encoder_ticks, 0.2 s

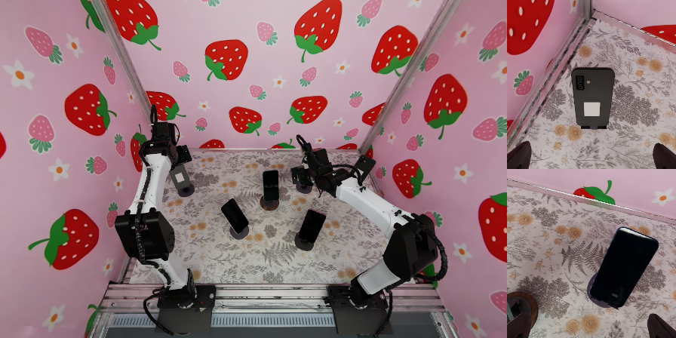R joints 26 93 76 -27 16 5, 427 -146 220, 74 6 -67, 18 -98 12, 95. L joints 7 100 101 -54 -14 -15, 440 399 265, 55 30 -78, 46 -89 -1, 95. Camera -114 70 888, 63 0 -77, 0 -100 0
2349,3103,2915,1737,2230,2110,95,2125,3186,3196,1436,1894,1873,95

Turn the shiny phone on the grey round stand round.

2314,3208,3042,1594,2235,2229,96,2124,3190,3192,1437,1891,1873,96
